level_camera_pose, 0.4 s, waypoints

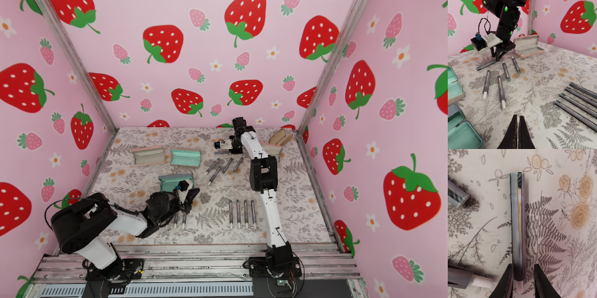R 65 865 728, -25 91 33, -11 -37 92, 24. L -96 778 417, 71 19 68, 69 -1 -72, 3. Camera 893, 2 76 65, 100 -3 0
R516716432475591533489463592024 L476694354571519568569499428003

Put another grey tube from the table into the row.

R515720432475592531489465593023
